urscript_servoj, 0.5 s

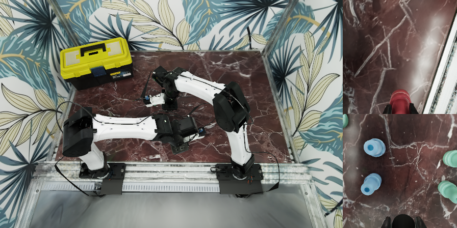R joints 46 118 97 -61 -7 -51, 285 21 83, -1 20 -98, 99 12 2, 24. L joints -75 96 67 -41 -2 -1, 100 -56 90, 10 -31 -95, -96 -27 -1, 17. Camera -159 -24 879, 46 2 -89, 1 -100 -2
servoj([0.7964, 2.0560, 1.6866, -1.0595, -0.1291, -0.8848]) # right
rq_move(187) # right
servoj([-1.3121, 1.6779, 1.1731, -0.7234, -0.0398, -0.0133]) # left
rq_move(209) # left

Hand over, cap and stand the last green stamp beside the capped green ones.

servoj([0.7495, 2.0569, 1.6694, -1.0743, -0.3003, -0.5418]) # right
rq_move(255) # right
rq_move(255) # left
